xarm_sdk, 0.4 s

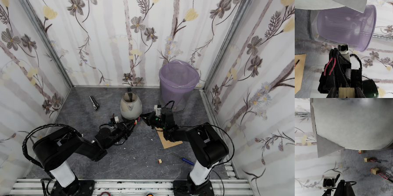R 359 -35 144, 49 83 -26, -9 -25 -96, 5. L 302 12 164, 69 -73 -1, 12 11 99, 21. Camera -114 -52 864, 65 -2 -76, 0 -100 2
right.set_servo_cartesian([359.0, -34.6, 143.9, -105.0, -2.4, -29.6])
right.set_gripper_position(42)
left.set_servo_cartesian([301.7, 12.0, 164.4, 90.4, 9.4, 43.3])
left.set_gripper_position(184)

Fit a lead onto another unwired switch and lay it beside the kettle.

right.set_servo_cartesian([370.4, -34.1, 171.8, -100.6, -5.4, -31.4])
right.set_gripper_position(0)
left.set_servo_cartesian([302.2, 11.4, 164.2, 90.4, 9.4, 43.3])
left.set_gripper_position(0)
